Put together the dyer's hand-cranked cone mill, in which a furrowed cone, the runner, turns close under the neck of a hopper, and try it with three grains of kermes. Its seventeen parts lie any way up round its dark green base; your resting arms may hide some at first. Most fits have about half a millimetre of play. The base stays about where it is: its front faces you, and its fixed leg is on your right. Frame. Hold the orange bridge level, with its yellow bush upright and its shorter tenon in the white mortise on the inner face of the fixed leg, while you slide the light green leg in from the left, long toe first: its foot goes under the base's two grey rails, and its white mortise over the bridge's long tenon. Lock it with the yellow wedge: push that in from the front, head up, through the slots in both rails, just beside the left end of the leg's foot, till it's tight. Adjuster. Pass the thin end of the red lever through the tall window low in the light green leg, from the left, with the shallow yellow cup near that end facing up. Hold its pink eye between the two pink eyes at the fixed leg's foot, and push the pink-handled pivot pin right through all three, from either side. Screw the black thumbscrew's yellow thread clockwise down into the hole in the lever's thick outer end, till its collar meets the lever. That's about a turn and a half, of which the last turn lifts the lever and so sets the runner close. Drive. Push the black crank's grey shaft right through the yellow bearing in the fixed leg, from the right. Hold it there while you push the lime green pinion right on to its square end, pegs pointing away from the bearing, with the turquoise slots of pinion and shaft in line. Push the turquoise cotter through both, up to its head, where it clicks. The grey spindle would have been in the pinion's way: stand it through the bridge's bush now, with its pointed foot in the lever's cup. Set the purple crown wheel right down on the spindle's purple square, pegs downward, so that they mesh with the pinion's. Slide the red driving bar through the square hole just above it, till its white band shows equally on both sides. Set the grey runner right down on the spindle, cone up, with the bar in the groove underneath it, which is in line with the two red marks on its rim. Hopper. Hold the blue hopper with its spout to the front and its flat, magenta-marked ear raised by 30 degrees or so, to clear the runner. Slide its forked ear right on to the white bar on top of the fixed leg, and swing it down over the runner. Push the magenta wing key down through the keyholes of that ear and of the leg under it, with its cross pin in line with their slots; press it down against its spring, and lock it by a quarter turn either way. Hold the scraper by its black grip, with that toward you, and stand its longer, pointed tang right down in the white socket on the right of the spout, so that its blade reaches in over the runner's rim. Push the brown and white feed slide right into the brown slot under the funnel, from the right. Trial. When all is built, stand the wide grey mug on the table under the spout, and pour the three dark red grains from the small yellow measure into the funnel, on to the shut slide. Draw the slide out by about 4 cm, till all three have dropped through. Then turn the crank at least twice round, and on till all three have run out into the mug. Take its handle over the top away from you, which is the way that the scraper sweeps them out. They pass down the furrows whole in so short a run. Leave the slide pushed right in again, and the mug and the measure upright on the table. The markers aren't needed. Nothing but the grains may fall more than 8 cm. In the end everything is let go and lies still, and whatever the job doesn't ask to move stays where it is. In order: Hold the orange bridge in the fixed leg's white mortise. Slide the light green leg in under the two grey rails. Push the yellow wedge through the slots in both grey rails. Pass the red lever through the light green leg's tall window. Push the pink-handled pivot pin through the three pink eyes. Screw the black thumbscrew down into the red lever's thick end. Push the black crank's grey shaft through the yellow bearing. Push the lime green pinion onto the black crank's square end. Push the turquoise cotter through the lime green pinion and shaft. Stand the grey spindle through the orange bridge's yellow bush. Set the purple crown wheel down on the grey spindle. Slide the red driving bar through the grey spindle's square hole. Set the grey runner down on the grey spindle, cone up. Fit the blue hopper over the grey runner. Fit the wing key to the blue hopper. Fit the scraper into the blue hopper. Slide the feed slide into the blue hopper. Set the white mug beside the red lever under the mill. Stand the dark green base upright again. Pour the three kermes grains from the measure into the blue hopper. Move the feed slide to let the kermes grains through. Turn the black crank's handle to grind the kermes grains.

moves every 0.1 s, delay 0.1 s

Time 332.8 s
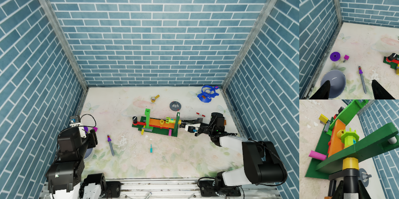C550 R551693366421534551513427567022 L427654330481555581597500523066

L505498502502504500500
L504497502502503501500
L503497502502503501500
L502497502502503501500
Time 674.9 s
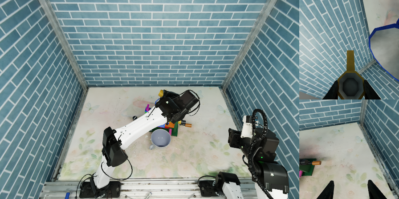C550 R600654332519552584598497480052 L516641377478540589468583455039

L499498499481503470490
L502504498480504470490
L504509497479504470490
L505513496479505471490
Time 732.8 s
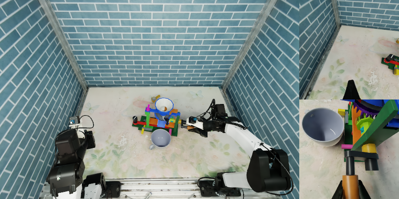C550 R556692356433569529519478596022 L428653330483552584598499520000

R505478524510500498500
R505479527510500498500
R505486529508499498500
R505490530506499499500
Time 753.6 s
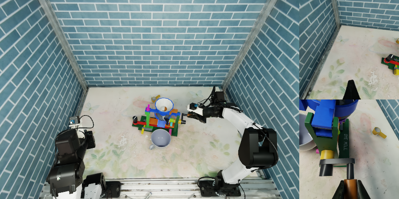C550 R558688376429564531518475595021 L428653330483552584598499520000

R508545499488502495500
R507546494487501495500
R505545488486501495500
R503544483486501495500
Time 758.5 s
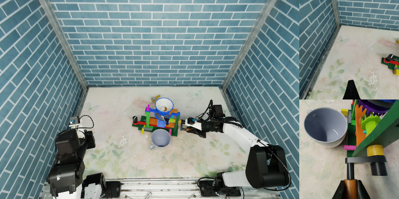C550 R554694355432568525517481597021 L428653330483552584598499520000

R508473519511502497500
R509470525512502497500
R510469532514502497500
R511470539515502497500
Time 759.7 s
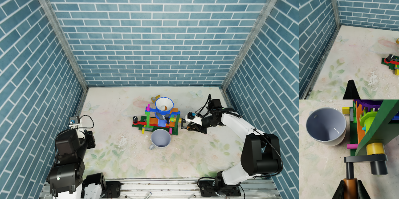C550 R556695358432572513515496599021 L428653330483552584598499520000

R514471566530503498500
R512467563531504499500
R512465562532504499500
R512465562532504499500
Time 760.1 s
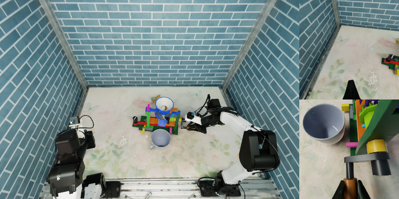C550 R556697359433573512515498599021 L428653330483552584598499520000

R512465562532504499500
R512465562532504499500
R512465562532504499500
R512465562532504499500
R512465562532504499500
R512465562532504499500
R512465562532504499500
R512465562532504499500
R500500500500500500500
hold
R501499502
R502499503
R502498504
R502498504501501500523
R502498504501501500523
R501497504502500501513
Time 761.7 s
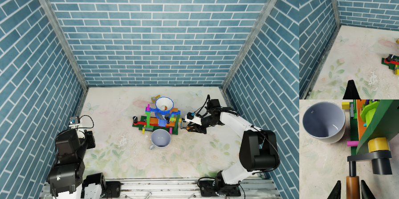C550 R557697359434574511515498599037 L428653330483552584598499520000

R499496505
R499496505
R499496504
R501495505
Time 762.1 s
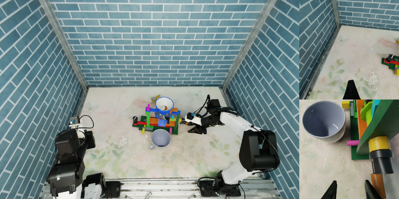C550 R557698358434574511515499599043 L428653330483552584598499520000

R503494505502501502500
R507489504
R509485503
R511479501
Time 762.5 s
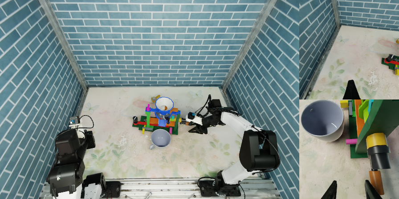C550 R558698359434574512516499599043 L428653330483552584598499520000

R513475499502498502500
R512475497502498502500
R511475495501498502500
R506480494501498502500
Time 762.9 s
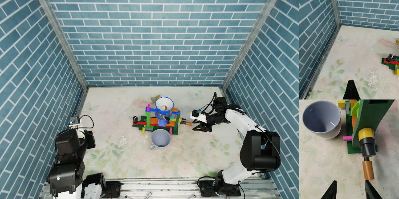C550 R564693360435575513518498598043 L428653330483552584598499520000

R502482495501498503500
R499486496502498503500
R498487497502498503500
R498487499503498503500
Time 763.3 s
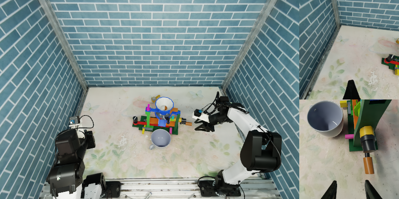C550 R566691359435575512517499599043 L428653330483552584598499520000

R497487500503499503500
R497487501503499503500
R497488501503499503500
R498489501503499502500
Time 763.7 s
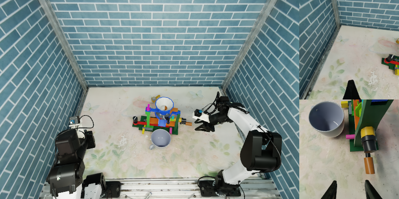C550 R565690358434575511516499599043 L428653330483552584598499520000

R498492500503500502500
R499495500
hold
hold
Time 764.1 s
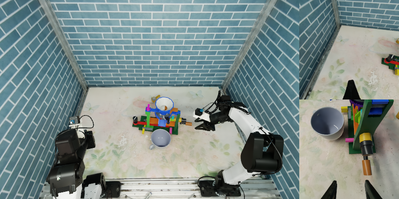C550 R565687359433573513516496599043 L428653330483552584598499520000

R500503500
R500503500
R500503499
R500503500
R500503500
R500503500
R500503499
R500503499
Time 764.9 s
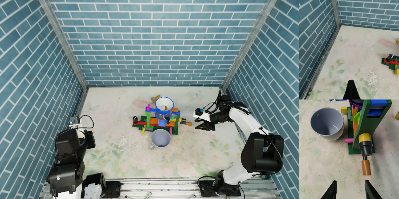C550 R565687359433573514516496599043 L428653330483552584598499520000

R500502499
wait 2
R503505505499499501500
R506509510
R508522523499498502500
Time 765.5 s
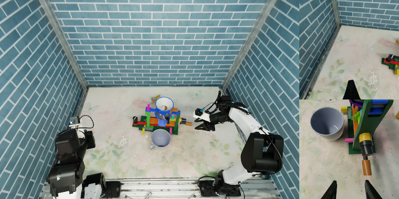C550 R565688359433573513516497599043 L428653330483552584598499520000

R508530535501497503500
R504526535503497503500
R501519529504497502500
R499505519505498501500
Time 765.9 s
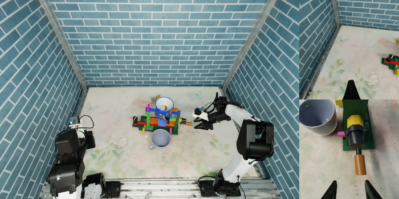C550 R567698365431572509516502599043 L428653330483552584598499520000

R498498513505498501500
R498496509504498501500
R498496507503498501500
R498497506502498501500
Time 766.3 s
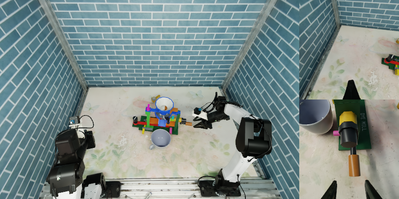C550 R568700368431572511515500599043 L428653330483552584598499520000

R498497506
R498498504
hold
hold
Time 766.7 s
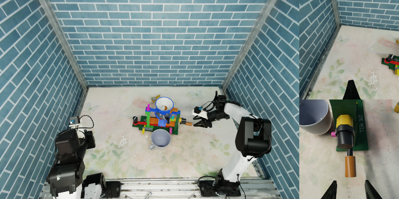C550 R567699370430571512514498599043 L428653330483552584598499520000

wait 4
R499501500
R498502500
R495506500
R491510501
R486515501
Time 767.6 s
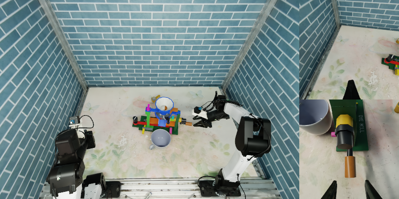C550 R567699370430571511513497599043 L428653330483552584598499520000

R483519500
R483521499
R485519500499502500500
R489516501
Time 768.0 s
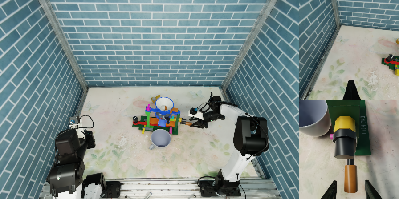C550 R562703370430571510512497599043 L428653330483552584598499520000

R491514501
R494511501
R495510499
R497508498
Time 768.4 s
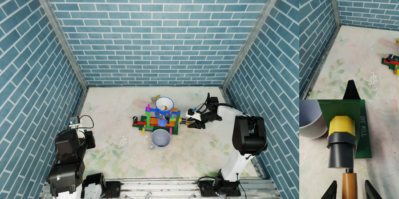C550 R560705371430570512513496599043 L428653330483552584598499520000

R498508497
R498507496
R498507496
R499506497
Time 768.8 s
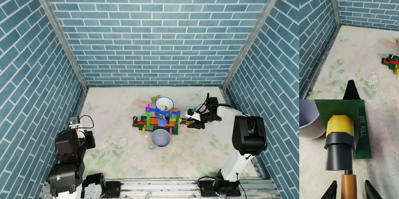C550 R559706371430570512513497599043 L428653330483552584598499520000

R500503499
R501502500
R501502500
hold
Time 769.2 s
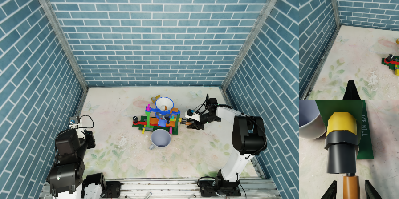C550 R559707371430570512514498599043 L428653330483552584598499520000

hold
R501501500500500500495
R501501500500500500495
R501501499500500500495
R501500500500500500495
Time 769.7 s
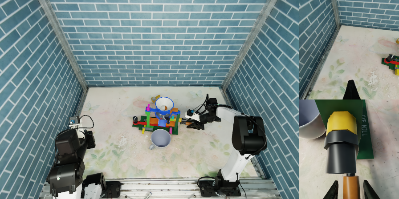C550 R559707371430570512514498599038 L428653330483552584598499520000

R501500500500500500495
R501499500500500500495
R501500500500500500495
R501500500500500500495
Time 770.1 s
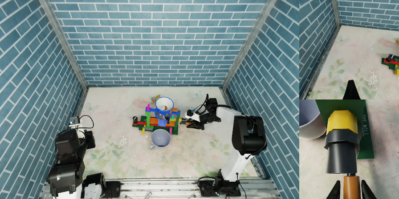C550 R559708371430570511514498599031 L428653330483552584598499520000

R501500500500500500495
R500499500500500500495
R500500500500500500495
R500500500500500500495
